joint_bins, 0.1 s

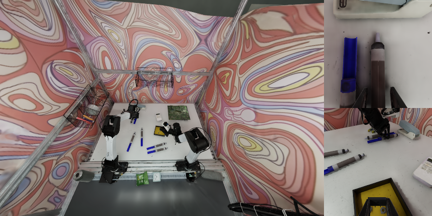R joints 20 97 25 48 -39 -14, 312 -79 89, 45 83 -32, 87 -49 -3, 24. L joints -10 126 84 -14 -2 -4, 524 214 21, 55 -6 -83, -10 -99 0, 30. Camera -135 -55 921, 66 -3 -75, -2 -100 3

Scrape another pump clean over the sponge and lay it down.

128 128 128 128 128 128 0 128 125 130 124 128 128 88
